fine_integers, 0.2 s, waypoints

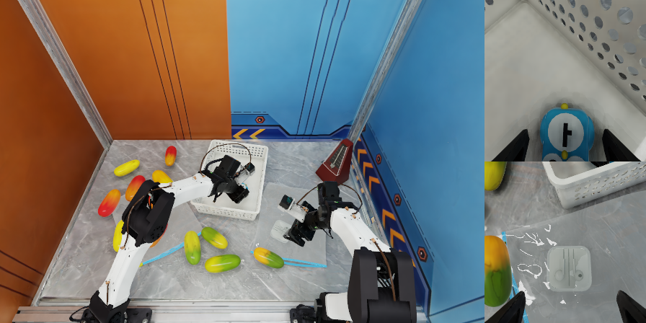R 271 -234 86, 28 48 -83, 87 -50 0, 92. L 464 -55 27, 44 -40 -80, -77 -62 -12, 76. Camera -136 -58 890, 65 -1 -76, 0 -100 1
27069,-23404,8620,-23892,-13795,-7253,9156,46388,-5508,2696,25336,-12768,9029,7560

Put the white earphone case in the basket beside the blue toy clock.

27726,-22431,5711,-23878,-13826,-7258,9240,45981,-5110,6132,25312,-12765,9073,7570
